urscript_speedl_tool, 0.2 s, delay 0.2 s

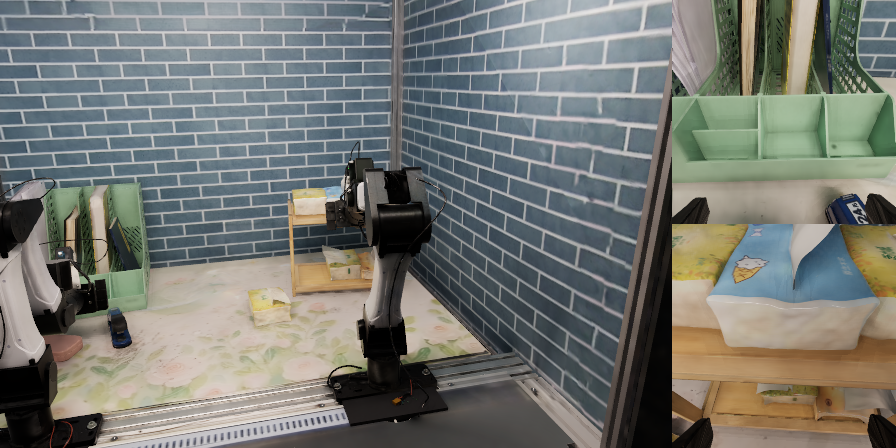R 31 353 1179, -16 45 88, 98 0 18, 92. L -604 475 1021, -29 22 93, 95 -1 30, 93. Camera 581, 0 30 96, 100 1 0

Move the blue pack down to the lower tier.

speedl(in_tool([0.002, 0.001, 0.000, 0.00, 0.00, 0.00]), a=5) # right
rq_move(0) # right
speedl(in_tool([0.000, 0.000, 0.000, 0.00, 0.00, 0.00]), a=5) # left
rq_move(0) # left
